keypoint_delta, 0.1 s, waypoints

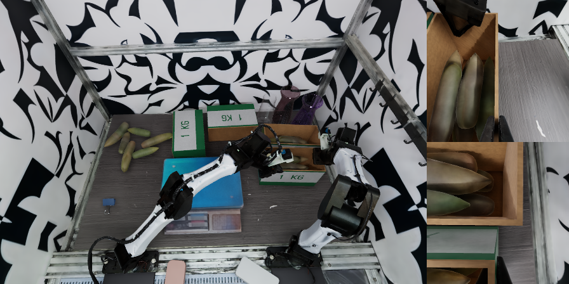R 443 835 496, 3 89 46, 100 -2 -4, 4. L 259 806 421, 82 58 -3, -4 1 -100, 4. Camera 959, -1 82 57, 100 1 0

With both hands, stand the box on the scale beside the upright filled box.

R497504497503504492494505492 L498508501498503499499503490
